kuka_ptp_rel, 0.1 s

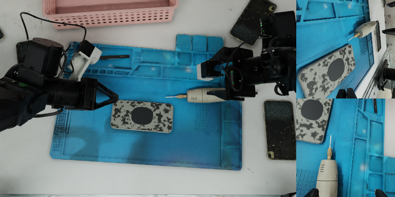R joints 7 93 53 -32 -39 -82, 305 -152 91, 16 66 -73, 97 3 24, 59. L joints -21 91 40 -5 48 -25, 260 71 86, 8 -83 -56, -23 -56 80, 0. Camera -5 -6 859, 32 0 -95, 0 -100 0

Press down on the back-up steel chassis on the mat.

R: PTP_REL {A1 0.02, A2 -0.05, A3 -0.10, A4 0.15, A5 -0.06, A6 -0.03}
R: GRIP(59.7)
L: PTP_REL {A1 -0.10, A2 -0.04, A3 -0.17, A4 0.26, A5 -0.10, A6 -0.09}
